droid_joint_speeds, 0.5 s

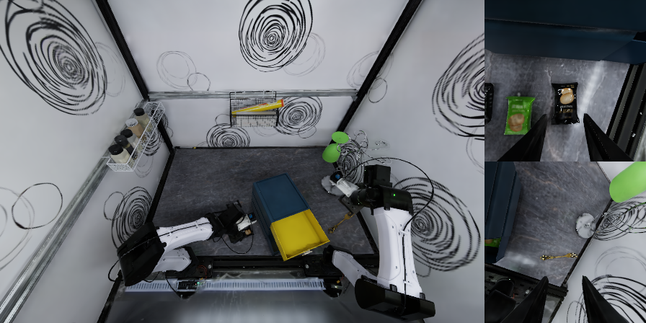R joints -16 56 73 -78 0 -54, 200 -359 268, 46 -12 -88, 52 -77 38, 49. L joints -54 72 30 -21 8 11, 143 72 52, 15 -46 -88, -92 -39 4, 53. Camera -129 73 893, 65 -1 -76, -1 -100 0

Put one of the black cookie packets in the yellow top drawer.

[0.00, 0.00, 0.00, 0.00, 0.00, 0.00, 0.46, -0.07, -0.01, -0.05, 0.08, -0.03, -0.07, 0.42]
